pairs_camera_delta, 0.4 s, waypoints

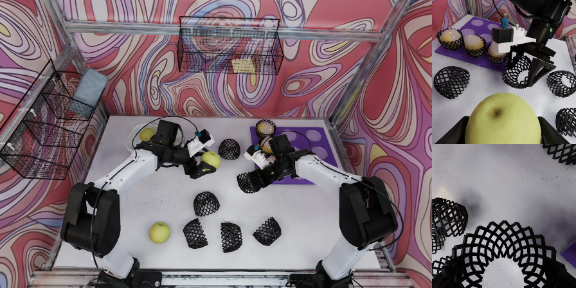R 129 140 902, -61 40 68, 66 -23 72, 89. L -23 59 833, 84 19 51, 27 68 -69, 73. Camera 886, 3 -62 -78

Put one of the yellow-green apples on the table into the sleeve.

R: position x=+1 y=-40 z=-18 rotation rx=+17.3 ry=-13.9 rz=-0.8 grip=-11 | L: position x=+43 y=-36 z=-13 rotation rx=+3.6 ry=+13.8 rz=+5.8 grip=-3
